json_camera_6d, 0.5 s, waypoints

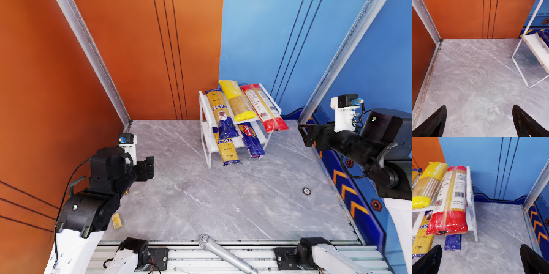R 342 -33 515, -10 -44 89, 99 -9 7, 89. L -224 76 572, 1 -29 96, 100 0 -1, 76. Camera 792, -1 -65 -76
{"right": {"position": [0.342, -0.033, 0.515], "rotation": [-0.044, -0.896, -0.442, 0.994, -0.086, 0.074], "gripper": 0.089}, "left": {"position": [-0.224, 0.076, 0.572], "rotation": [-0.001, -0.956, -0.294, 1.000, 0.001, -0.007], "gripper": 0.076}}

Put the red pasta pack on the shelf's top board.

{"right": {"position": [0.354, -0.019, 0.518], "rotation": [-0.043, -0.909, -0.415, 0.994, -0.080, 0.073], "gripper": 0.090}, "left": {"position": [-0.224, 0.076, 0.572], "rotation": [-0.001, -0.956, -0.294, 1.000, 0.001, -0.007], "gripper": 0.077}}
